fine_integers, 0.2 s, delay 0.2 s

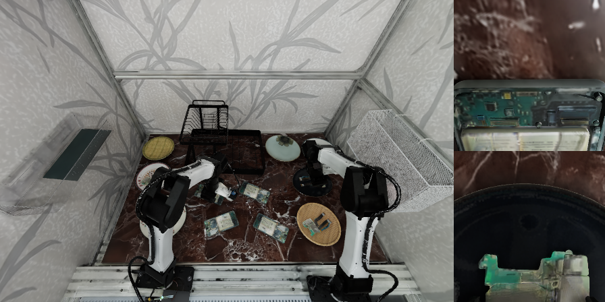R 434 -347 23, 3 -44 -90, -100 -9 1, 60. L 330 166 13, 0 0 -100, -95 31 0, 69. Camera -42 80 795, 64 4 -77, 6 -100 0
43357,-34720,2281,20602,-18801,4601,5972,33033,16625,1305,-18411,25422,16,6934

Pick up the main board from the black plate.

43322,-34484,6472,20651,-18759,4566,5290,31752,16752,2107,-21525,22831,31,5864
